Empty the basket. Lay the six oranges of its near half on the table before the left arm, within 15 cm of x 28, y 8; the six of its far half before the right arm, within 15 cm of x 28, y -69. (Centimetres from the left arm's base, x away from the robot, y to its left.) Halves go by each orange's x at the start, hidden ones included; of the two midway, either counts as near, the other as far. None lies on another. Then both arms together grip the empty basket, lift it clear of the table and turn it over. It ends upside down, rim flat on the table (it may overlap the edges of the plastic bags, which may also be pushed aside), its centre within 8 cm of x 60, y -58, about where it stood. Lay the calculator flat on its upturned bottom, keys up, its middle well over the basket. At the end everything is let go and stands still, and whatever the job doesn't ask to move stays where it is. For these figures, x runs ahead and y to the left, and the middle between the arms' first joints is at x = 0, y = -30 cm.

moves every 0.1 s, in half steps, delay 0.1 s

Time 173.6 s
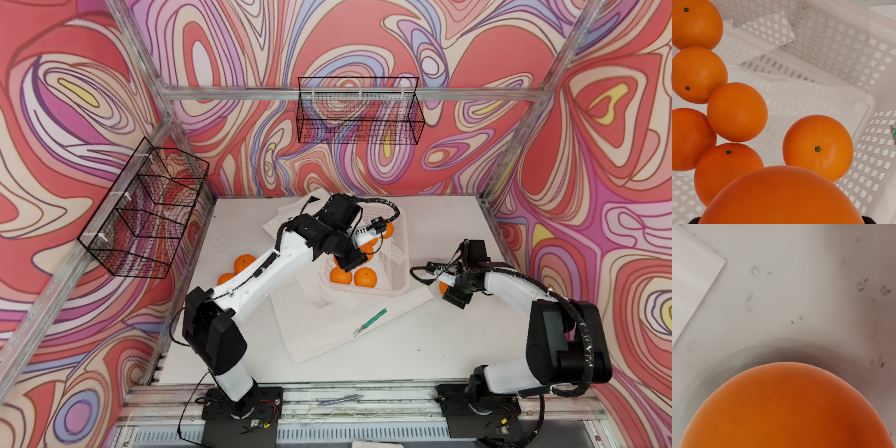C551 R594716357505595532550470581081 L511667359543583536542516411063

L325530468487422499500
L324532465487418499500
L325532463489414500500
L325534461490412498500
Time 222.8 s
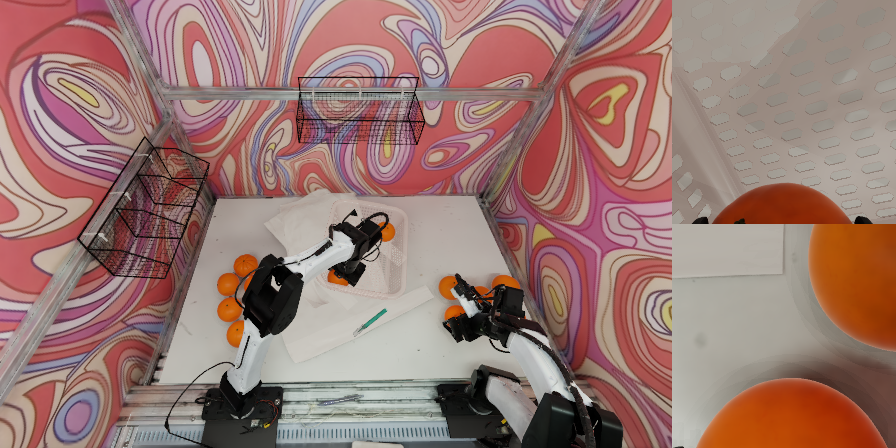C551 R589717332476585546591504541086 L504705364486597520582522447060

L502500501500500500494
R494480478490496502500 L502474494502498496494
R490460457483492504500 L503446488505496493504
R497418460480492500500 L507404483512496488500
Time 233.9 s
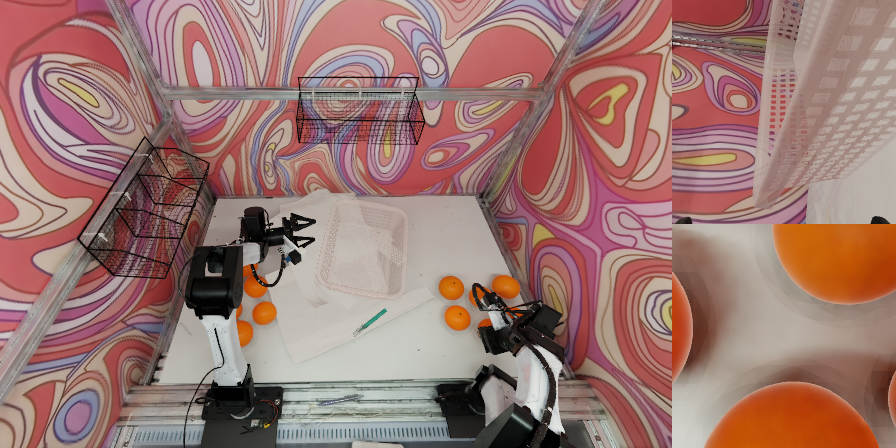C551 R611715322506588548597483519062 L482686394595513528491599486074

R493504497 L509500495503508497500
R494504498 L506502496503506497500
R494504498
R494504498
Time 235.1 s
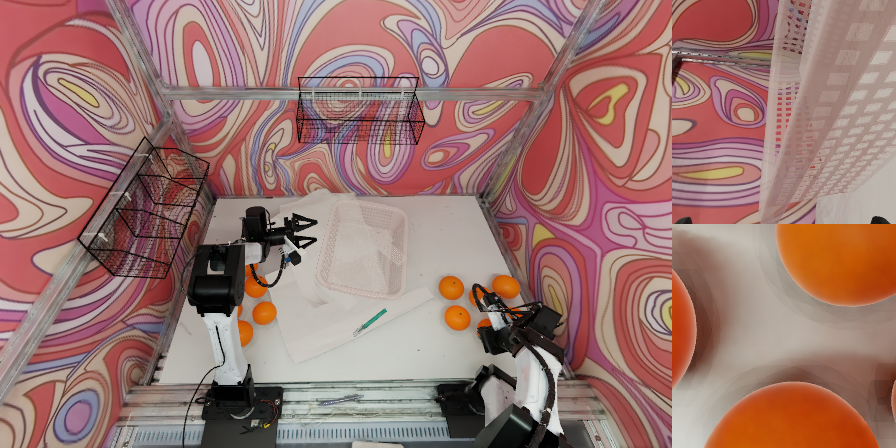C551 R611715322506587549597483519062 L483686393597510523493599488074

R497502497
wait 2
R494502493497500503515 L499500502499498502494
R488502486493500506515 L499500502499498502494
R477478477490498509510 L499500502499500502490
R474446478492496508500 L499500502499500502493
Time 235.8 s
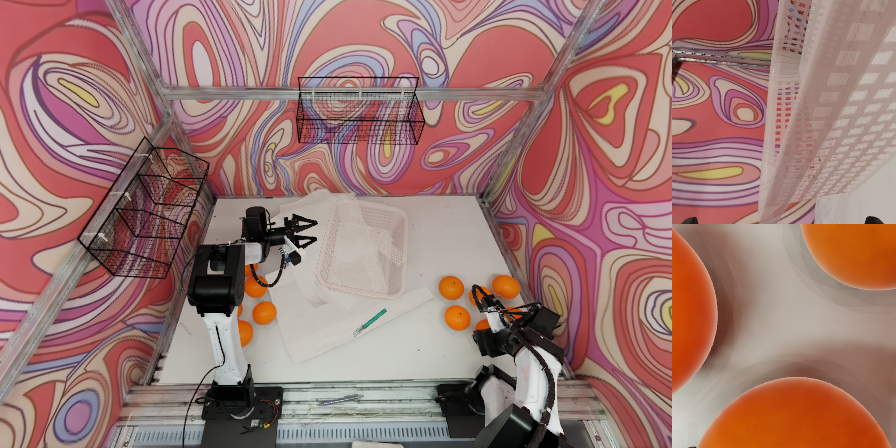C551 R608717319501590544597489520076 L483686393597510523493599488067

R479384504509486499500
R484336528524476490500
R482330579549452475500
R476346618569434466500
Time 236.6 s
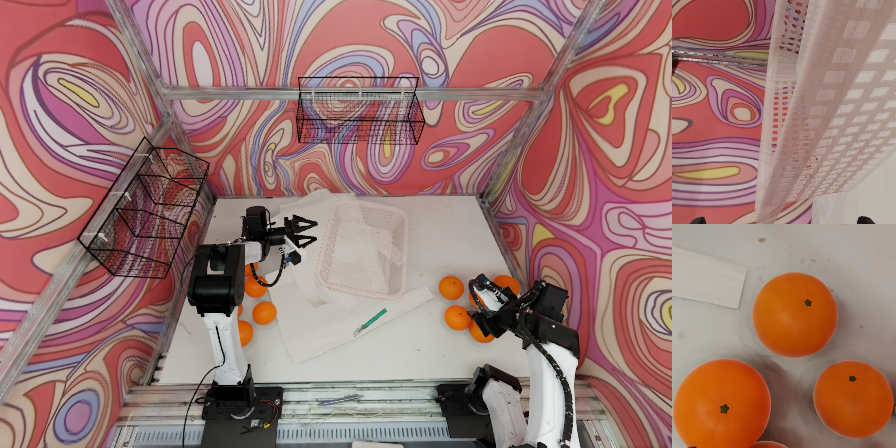C551 R596690335483574565579470554076 L483687394597511523492599487062

R441418640595424466500
R438412637599426466500
R436402636604428465500
R433396634610428466500
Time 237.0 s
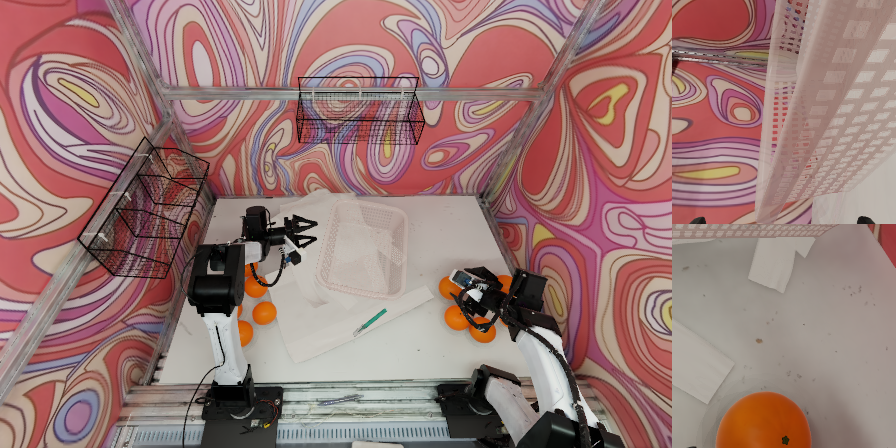C551 R585689351461555573551447567076 L483687394597511523492599487062

R432396630614430466500 L504500495503504499500
R429400622619432465500 L508502490504508500500
R430410605619436465500 L522502490514518497500
R434414596619438465500 L535502489523530497500
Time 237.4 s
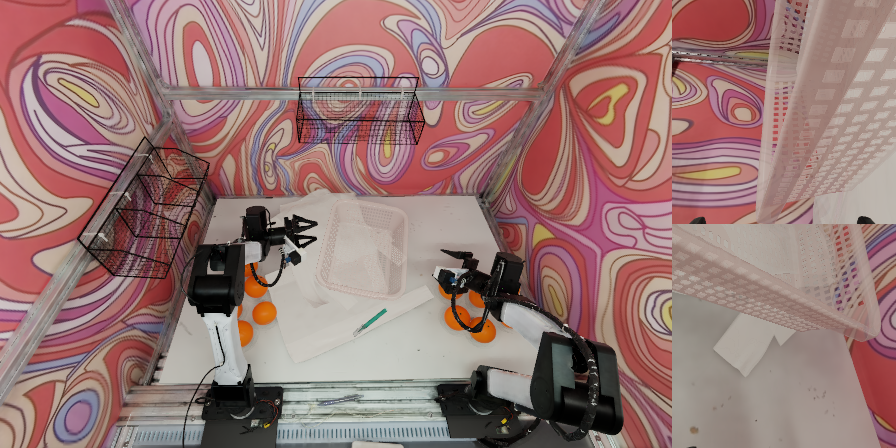C551 R574690367438536570523423559076 L483686394597511523491599489062

R440430577614444467500 L545506495521530496500
R445448559604450470500 L549516503517526496500
R445466544589456474500 L546520500508518497500
R446472540577462478500 L543516501506512496500
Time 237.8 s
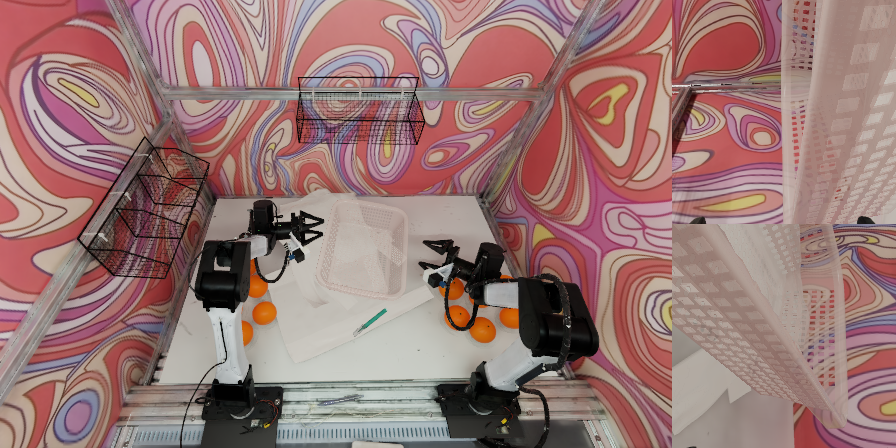C551 R565692377422520559501405532076 L489685396599508513491600502062

R448470541565468484500 L528514495503510497500
R452470543557474489500 L516512494501508498500
R463472541542484494500 L507514494498506499500
R475476539530492495500 L502516494
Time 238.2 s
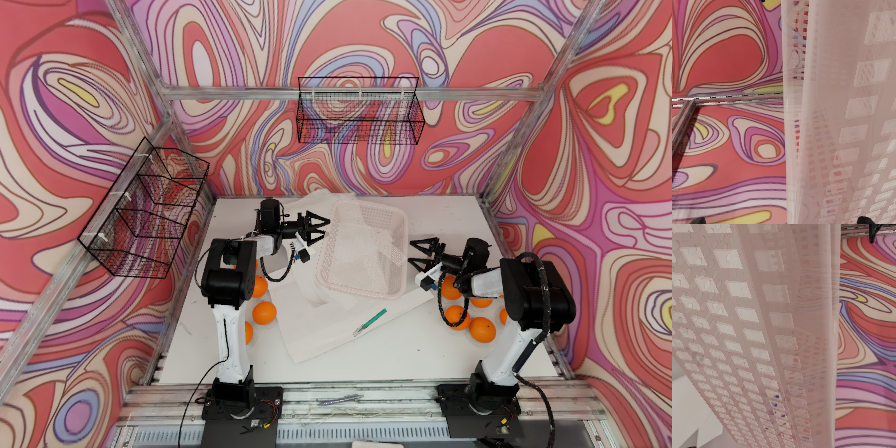C551 R556695380413514548492401514076 L493685396599507510492599506062

R486470533525498497500 L503518493494504498500
R495468528523500497500 L503518493494504498500
R496468524522502499500 L503518493494504498500
R497468523520502498500 L503518493494504500500
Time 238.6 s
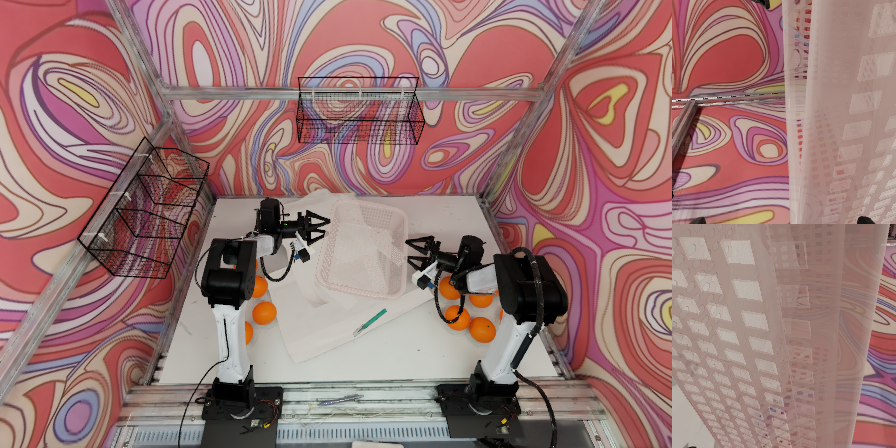C551 R554695382412513546491401511076 L494685396599507510492599507062

R497468523520502498500 L501514492496504500500
R497468523520502498500 L503508493
R498470521519502497500 L502506494
R500480515514502497500 L502504496
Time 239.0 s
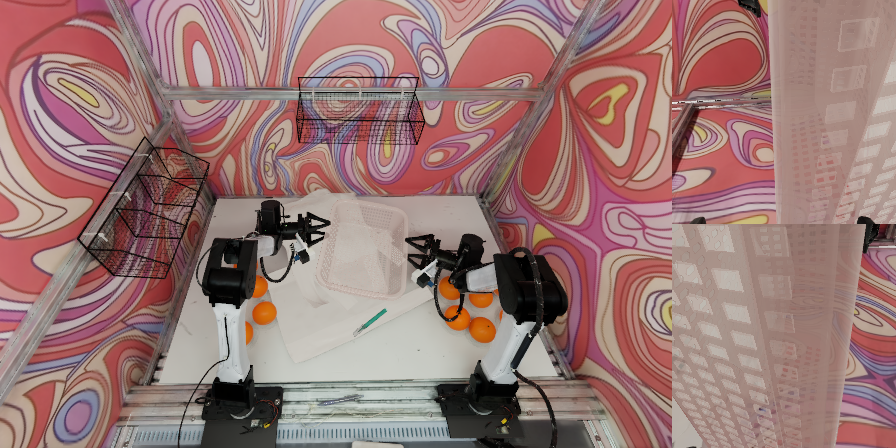C551 R554693383412512546491401507076 L494687395599507509493600505062

R502490510509502499500
R502496505
R501498503
hold
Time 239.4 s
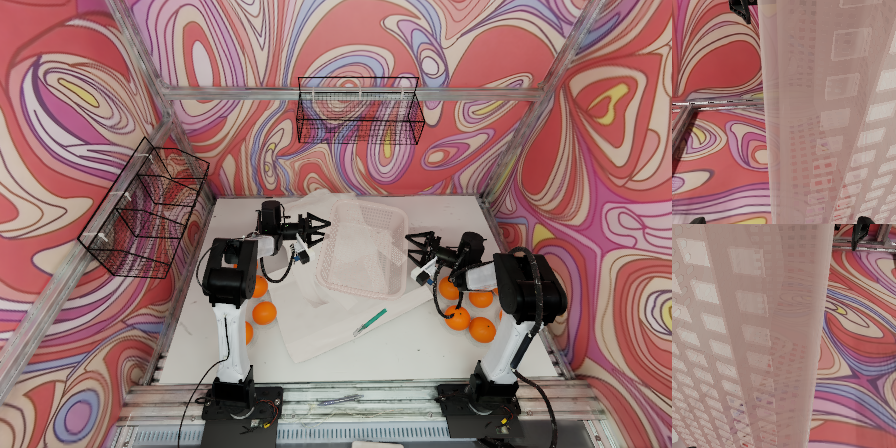C551 R554691385412509547490401501076 L494687395599507508493600505062

hold
hold
hold
R500502500497500501494 L500500500500500500494
R500502500497500501494 L500500500500500500494
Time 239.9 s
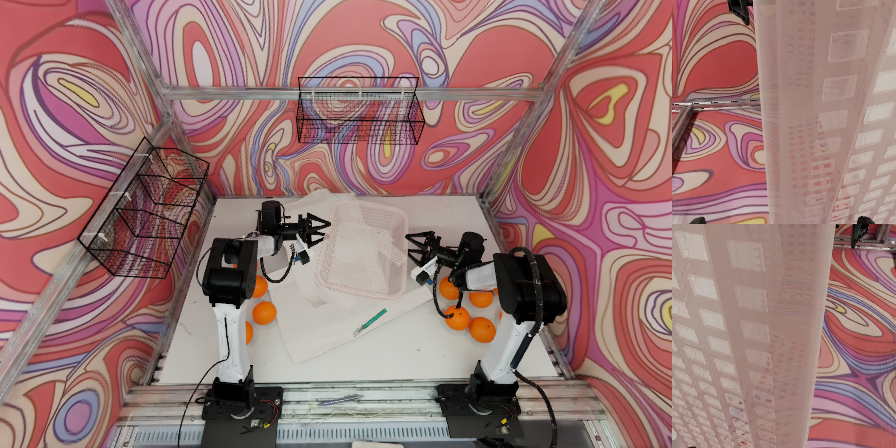C551 R554691385412509547490401501075 L494687395599507508492600505061

R500502500498500499489 L500500500500500500489
R500502500498500499489 L499500502500500500489
R500502500498500499489 L499500502500500500489
R500502500498500499489 L500500500500500500489
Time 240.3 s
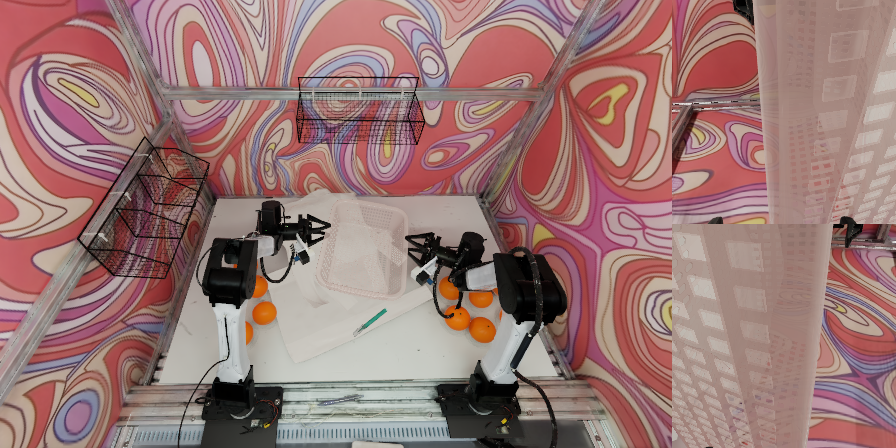C551 R554691385412509547490401501060 L494687395599507508492600505046

R500502500498500499489 L499500502500500500489
R500500500500500500489 L499498502500500500489
R500498500500500500489 L499498502500500500489
R500498500503500499489 L499498502501500498489
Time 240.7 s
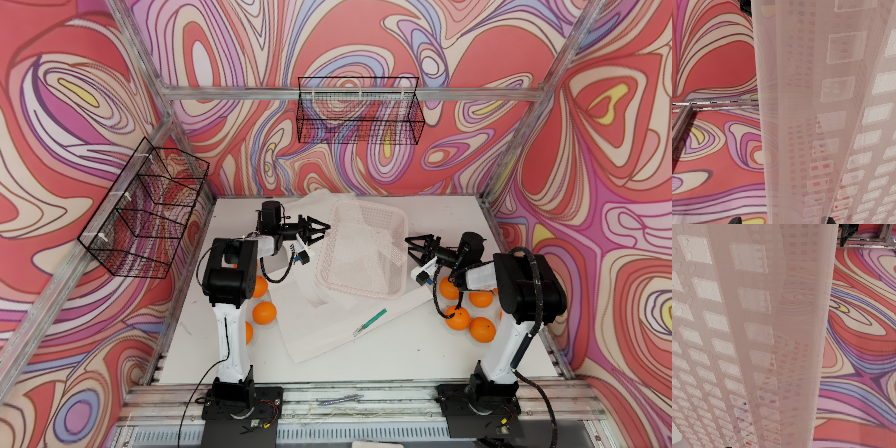C551 R554691385412510547490401502044 L494687395599507508492600504030

R500498500503500499489 L499498502501500498489
R500498500503500499489 L499498502501500498489
R500498500502500501489 L500494500503500499490
R500498500500500500489 L500494500503500499492
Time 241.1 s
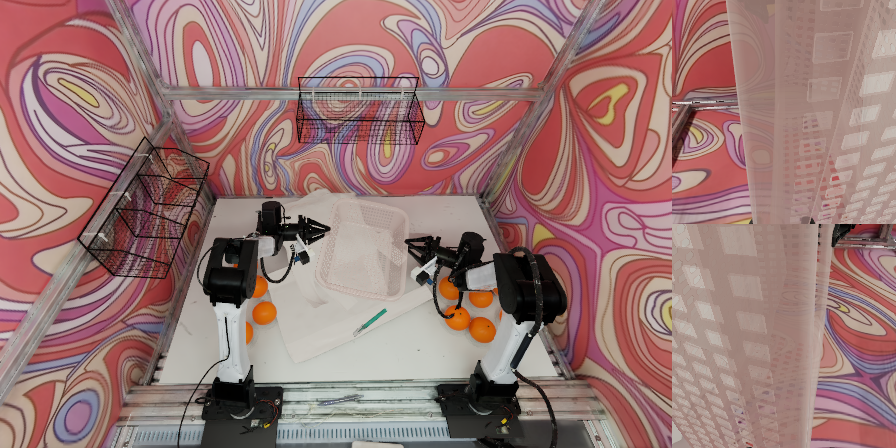C551 R554691385412510547490401502027 L494688395599507508493600504015

R500498500500500500489 L500496500500500500492
R500496500502500501489 L501496498500500500495
R498494499504498500491 L499498497500500500495
R498494499504498500494 L499498497500500500504
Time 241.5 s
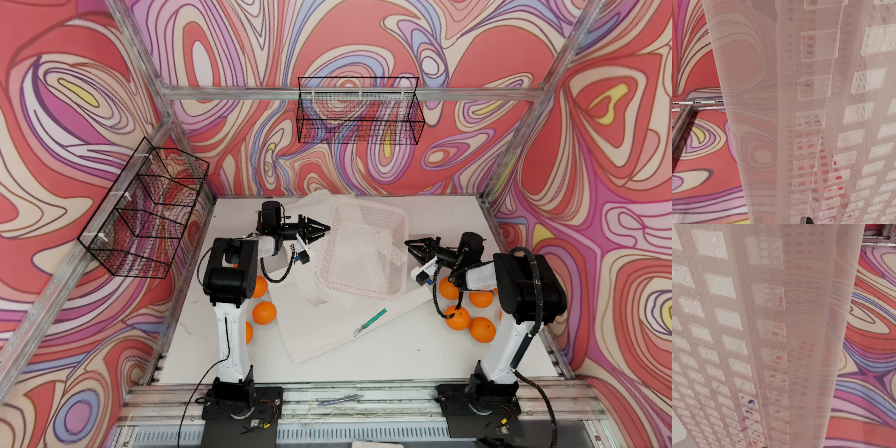C551 R554692385413511548490401503017 L494687395599507508493600504015

R498494499502498501495
R493482497491496505504 L504482495489500500500
R489470495478496510500 L509466495479500498500
R488448493463494517500 L508448492462500497500
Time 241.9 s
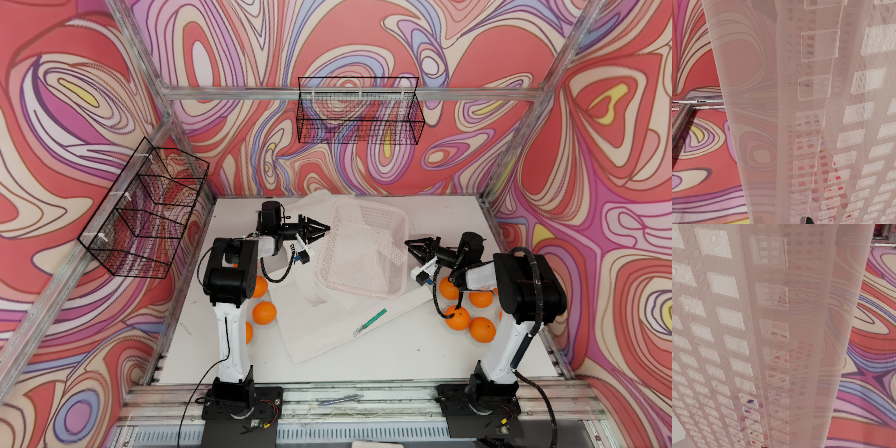C551 R554692385413511547490401504016 L494688395599507508493600502015

R489426489451492523500 L506426490454500496500
R489408489435494531500 L508412490435496494500
R492398488422494536500 L508410492422492493500
R494414489414496540500 L510420491412490491500
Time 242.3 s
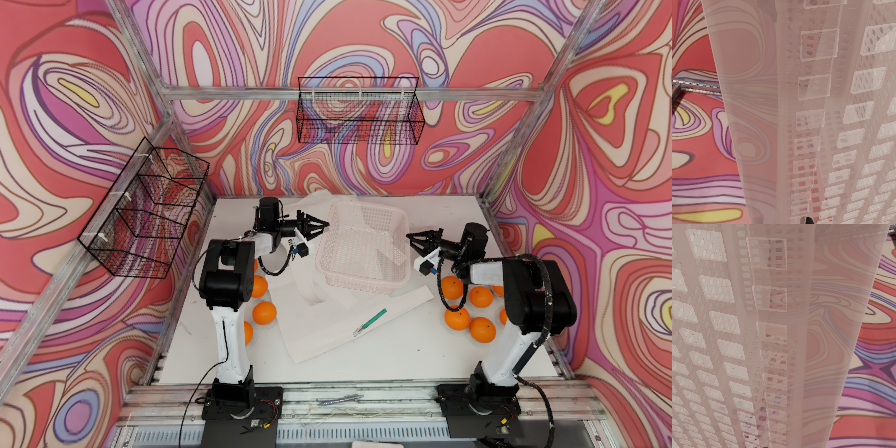C551 R554682386411511545500403523016 L493681395599507509495598479015

R495430487411496541500 L511430489408488492500
R495454485409496540500 L513442490405488493500
R495468485408496539500 L514450488403486494500
R497474486408498539500 L515458489403486494500
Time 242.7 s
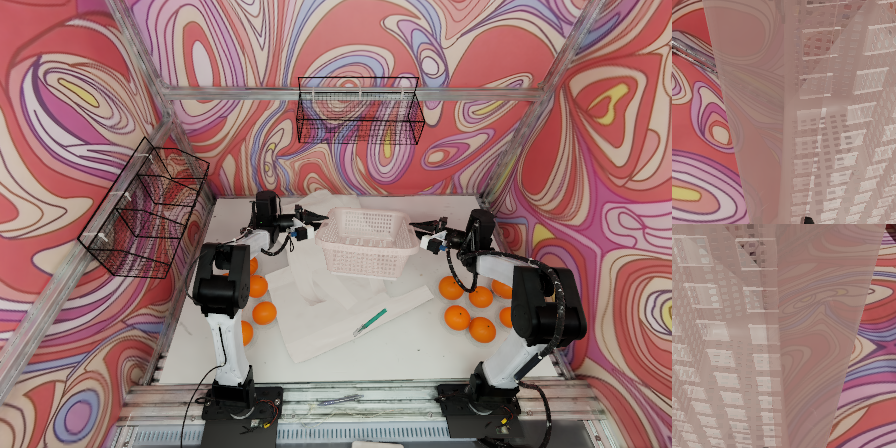C551 R554672386410511542516419556015 L493673393599507511501582443015

R499474487408498537500 L515462489405486493500
R501480481408500537500 L518466488408484492500
R501482477406502537500 L520468489411484491500
R503488471406502537500 L523472486412482491500
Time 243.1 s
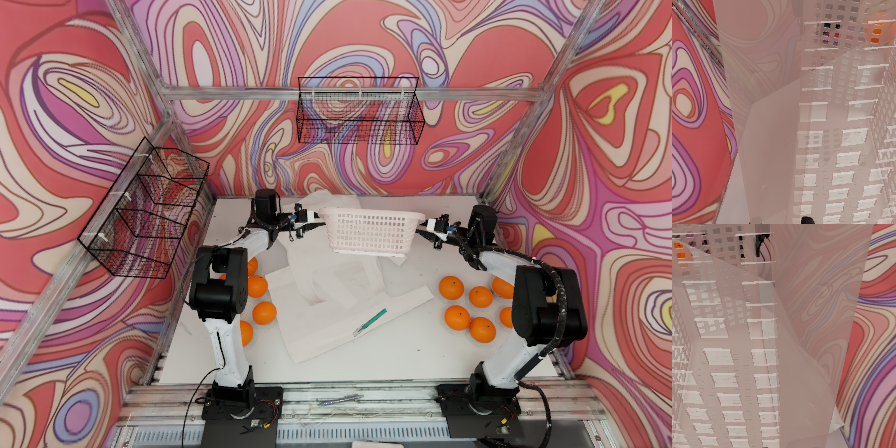C551 R554670386409512539529451582016 L494670391599508512507550414016

R507490468407504535500 L525474487412482491500
R509494469407504535500 L530478485412480491500
R511498468406506532500 L532480485411480491500
R513506473405506534500 L534484497411478491500
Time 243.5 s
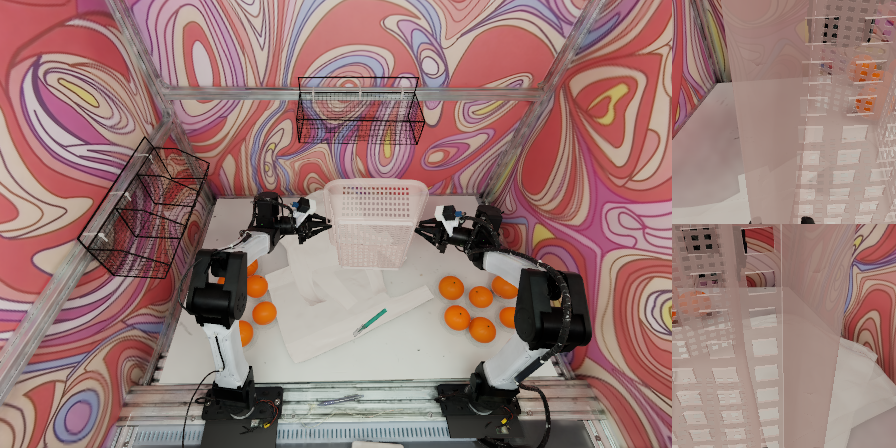C551 R557669384408512538537492592016 L496670387599510513512507401016

R516512478406508532500 L538488507412478491500
R524520490408508533500 L546496524416478493500
R531526498412510533500 L553504533421478493500
R544542514414512533500 L564524549420478494500
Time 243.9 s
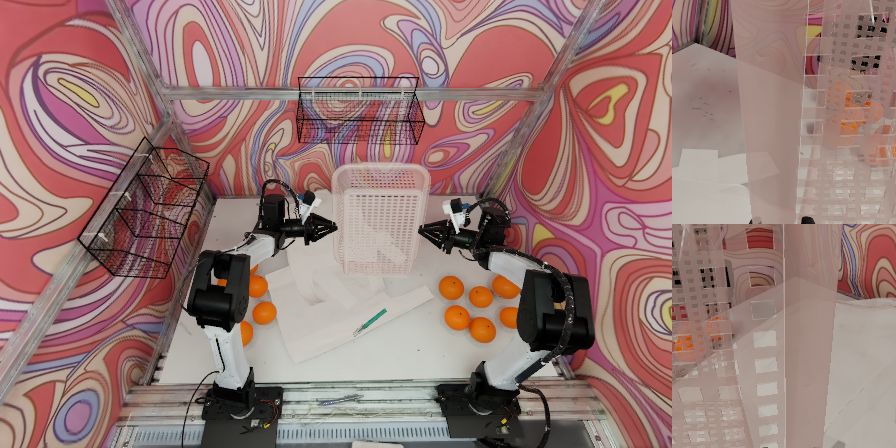C551 R561671383409515539542535584016 L500671387598512515518463409016

R555558525414514533500 L574544562418478494500
R568574539415520532500 L582560574419476496500
R576582547418524530500 L584564579423472498500
R581578556426528527500 L586550588434466496500
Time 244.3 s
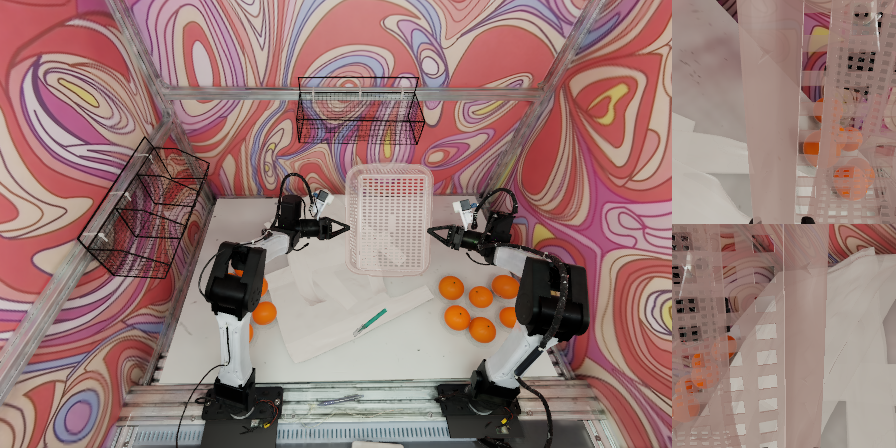C551 R572680389412518544543569558016 L511681393597517514522428434016

R584574564432532523500 L584542594442460497500
R584570568440534518500 L581536601451452499500
R583566572448534515500 L576532608459446500500
R579570570454532511500 L570536607467442501500
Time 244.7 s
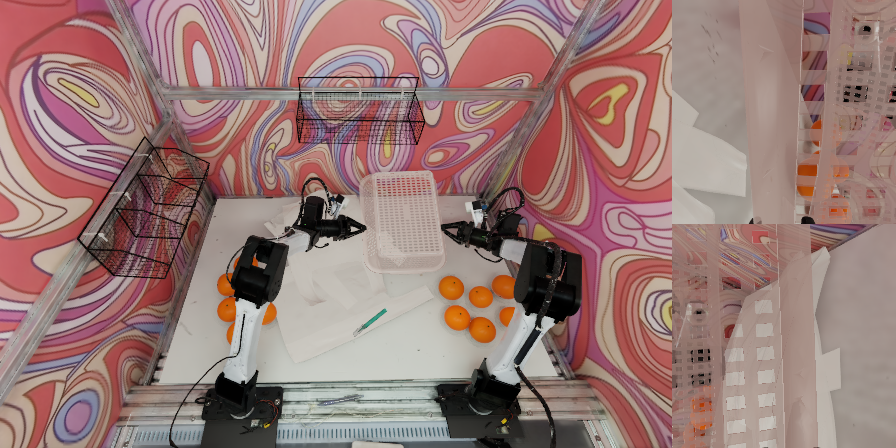C551 R587691401419523554543585529016 L525691401596522516527410466016

R576576567458530508500 L565544610470438505500
R567582552465522500500 L556552599477438508500
R559588540470516494500 L550558588483440510500
R543588522475508487500 L535562567491446516500
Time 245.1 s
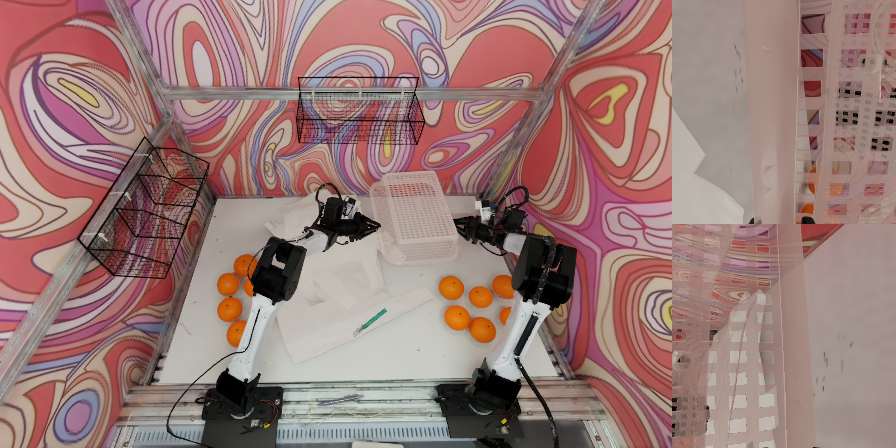C551 R600701414428531562546588510016 L538699409593528525531405490016

R530586511478500484500 L527566550498454521500
R518576503484494482500 L517558537503464523500
R513566501488492482500 L511548531510472524500
R506546500495492487500 L511528524514482519500
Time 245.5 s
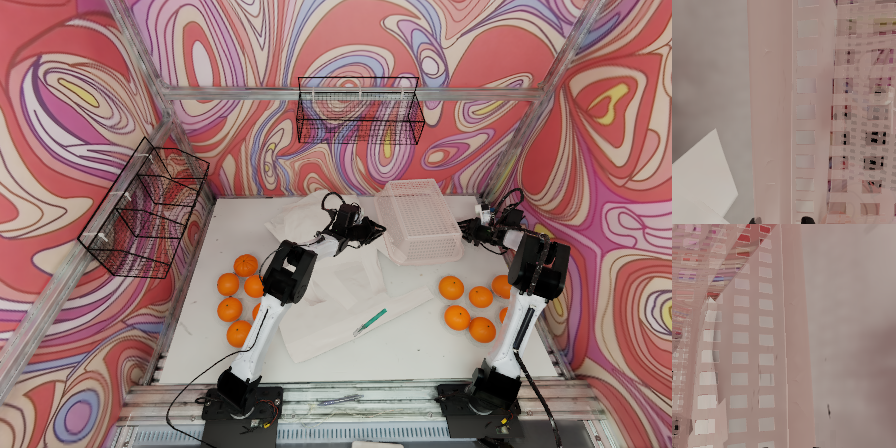C551 R606712418431541560552586501016 L544709412586537536538408504016

R504530502499492491500 L513514516516490513500
R501526498499494493500 L512512514515494511500
R500522496498496495500 L510510513514496508500
R499520493 L508510512514496508500
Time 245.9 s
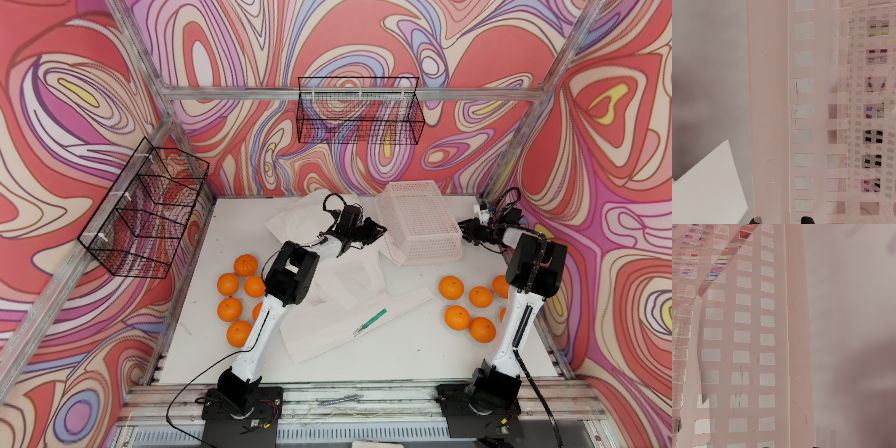C551 R607714419431543558554584502015 L545710413583539540541409505016

R499520493 L508510512514498508500
R499520493 L508510512514498508500
R499520493 L508510512514498508500
R499518493 L506510511512498507500
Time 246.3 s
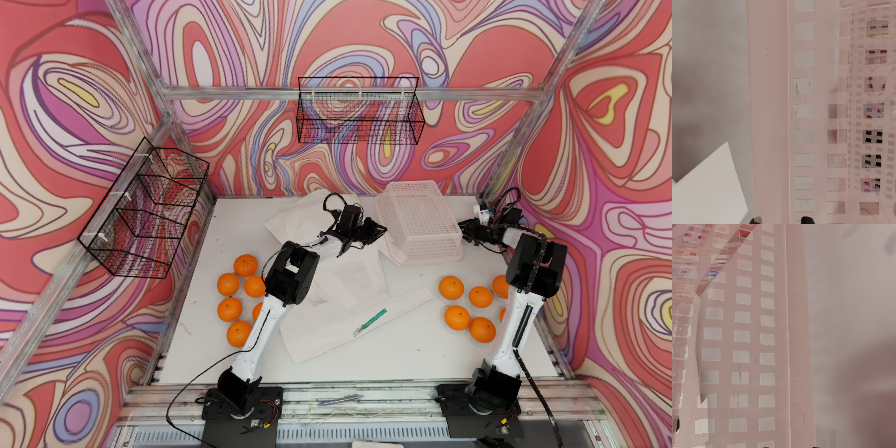C551 R607715419432544558555584502015 L545710414583539540542409504015

R495518491 L504510506509498504500
R494516493 L503510503506498502500
R492512494 L502510501
R493508495 L503508499
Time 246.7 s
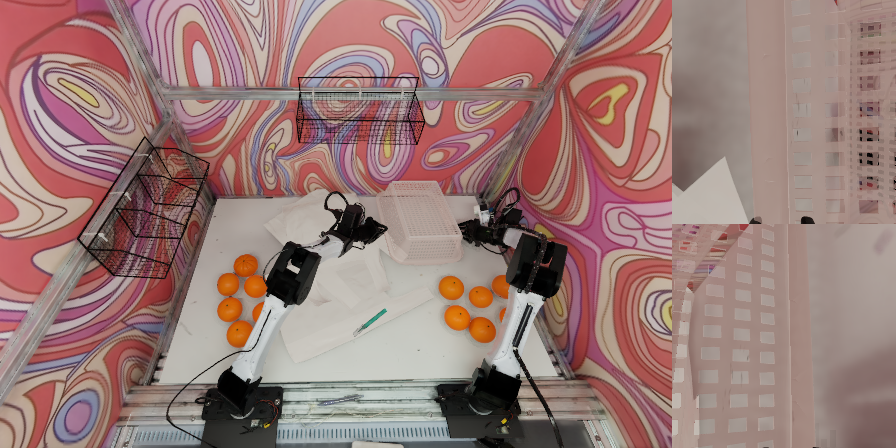C551 R608716419432545558557582503015 L545710415581540543544410500015

R493506497 L502510496
R493504497 L502508496
R493502497 L502508496
R494502498 L502508496
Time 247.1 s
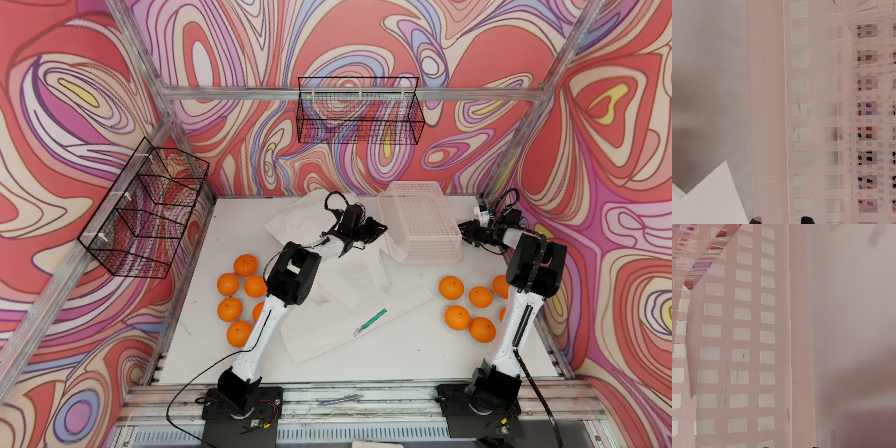C551 R608717419432545558557582502015 L545710415580540544545411500015

R494502498 L502508496
R494502498 L502508494
R494502498 L502508496
R494502498 L502508496
R499498497499500502514 L498498495498502499514
R503496497499502502514 L493488495498502499513
R517492496501504498509 L484480496504500500509
R530488495503508493500 L476472496506500500500
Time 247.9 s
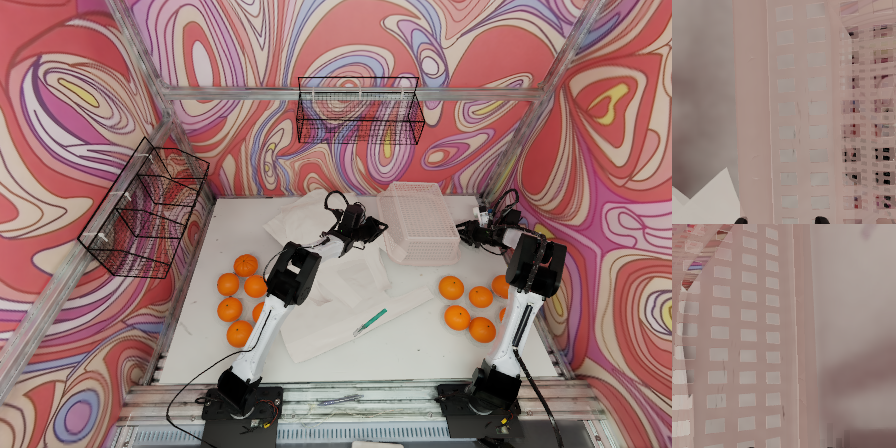C551 R608717418432546557557582501027 L545710416579540546546411498027

R537484490500510489500 L464476487506498507500
R545478482498514484500 L453480482501496513500
R545448476494516478500 L447462477500496522500
R547418472492518473500 L448442474503496525500
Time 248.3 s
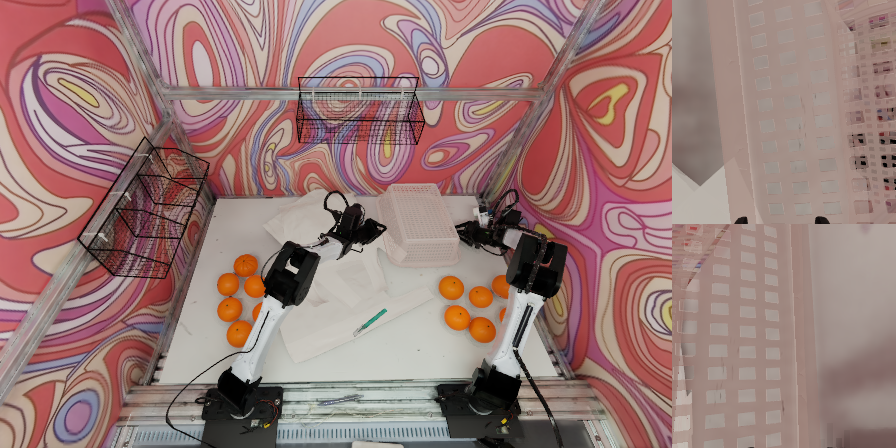C551 R608718417433548557558581499027 L543710414577541548551414491027

R546374467489522469500 L442410456504496528500
R542338463490526468500 L440378442506494526500
R521324439487532469500 L438364411496488516500
R500330418481538473500 L435366390486480503500
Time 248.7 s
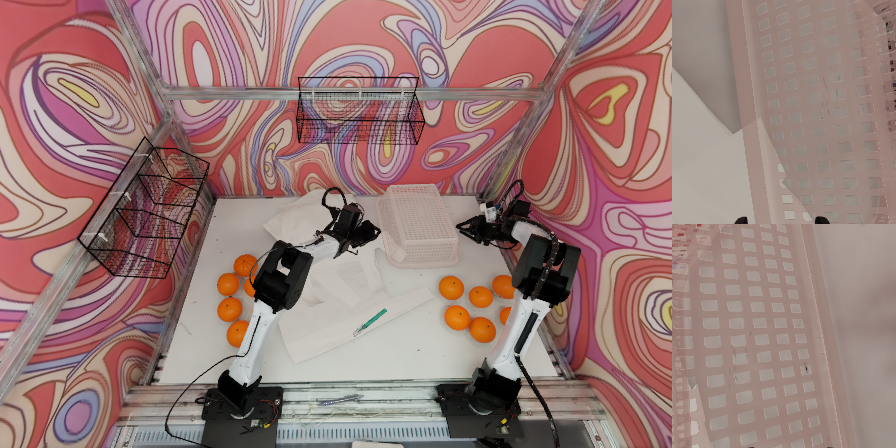C551 R610704411444561556567574487027 L536704407569553550565425490027

R469376387473544482500 L430402367475476498500
R450416371467548490500 L428434357467474495500
R438456353461548494500 L426460352462474497500
R435472349459548494500 L424470346461474499500
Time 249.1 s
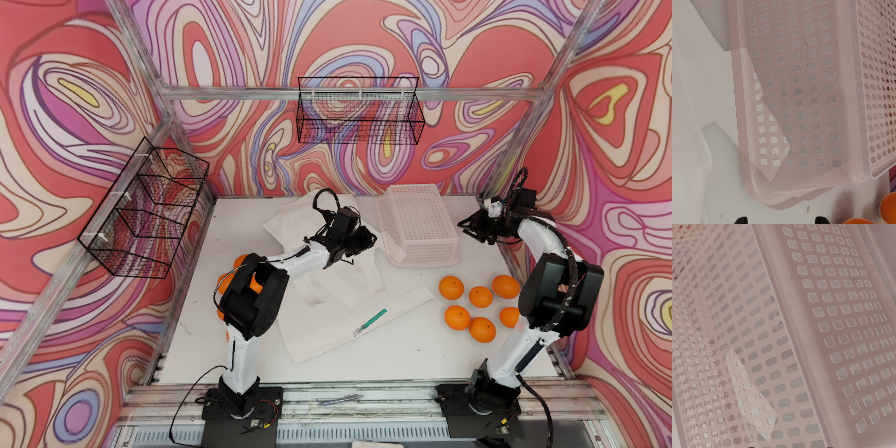C551 R599687393456573552569565468027 L528691386563559550569428498027

R437474350463544491500 L422470346462474502500
R437474350466542488500 L420470345464474502500
R440474353470536483500 L418472344465476505500
R440478353474530480500 L415480345466476508500
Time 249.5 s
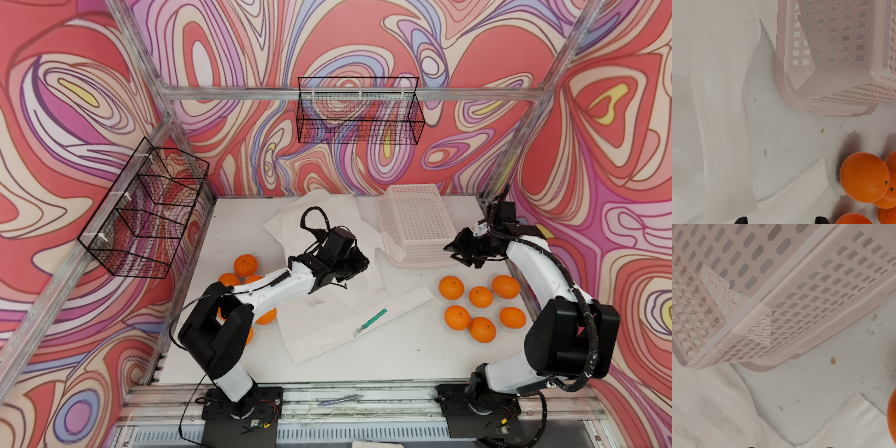C551 R581684368464585539567553448027 L520686362557568546572432510027

R446480356479524478500 L413486342466478509500
R450484355484518476500 L410492343468480510500
R460490357491510475500 L412496344469484513500
R467494358496504474500 L415500345472488514500
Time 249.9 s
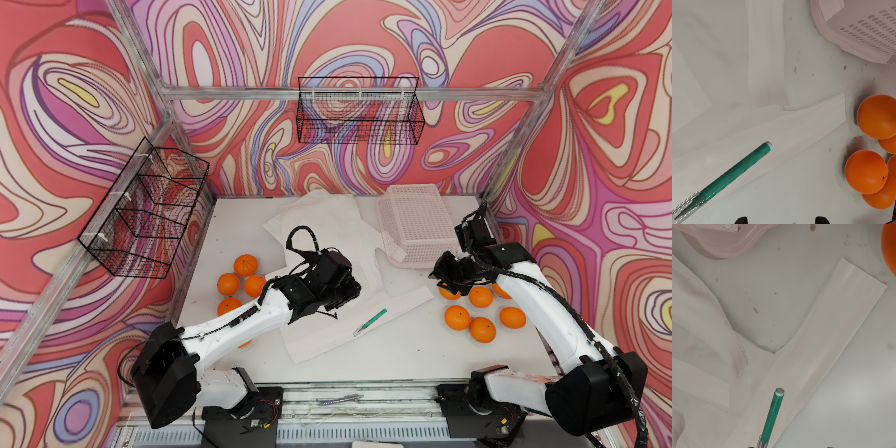C551 R564682343472592527573539444027 L512681338553574541575436517027

R475500359504492476500 L425506347474496515500
R479502363509484478500 L429512349478500517500
R485506370518470484500 L438520353480506516500
R487508377522460490500 L448522356485510515500
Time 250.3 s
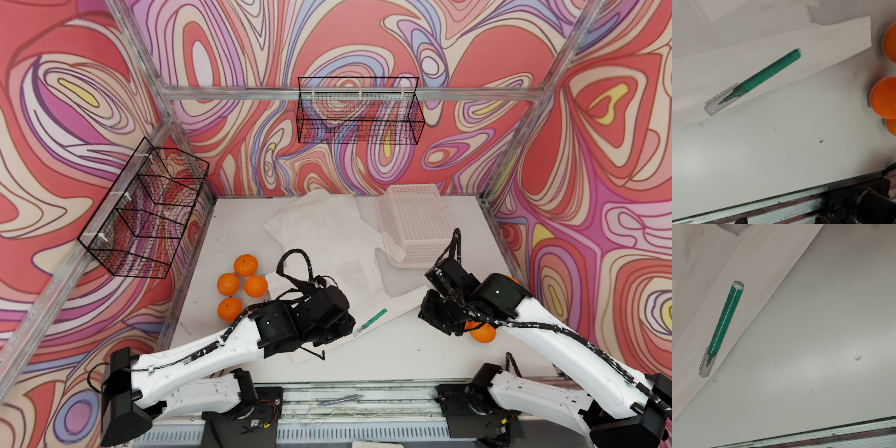C551 R554683315477595519587529461027 L507678313553579532580441512027

R477508389526454500500 L461530360487516514500
R465506398527450509500 L474534365492518514500
R455506401525450517500 L491534366494520508500
R444504396523450523500 L504532367495520502500
